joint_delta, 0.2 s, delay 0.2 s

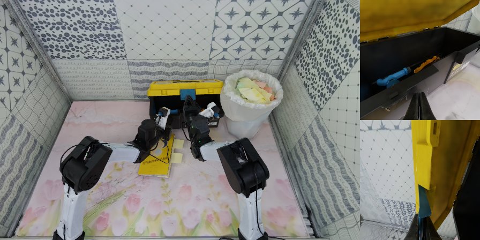R joints 25 116 64 65 16 85, 533 -103 238, 97 15 19, 19 1 -98, 5. L joints -34 124 71 41 -3 1, 508 -19 114, 84 -49 -24, -51 -86 -1, 0. Camera -111 -64 884, 63 0 -78, 0 -100 0

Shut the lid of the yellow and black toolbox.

R518511417576529501495
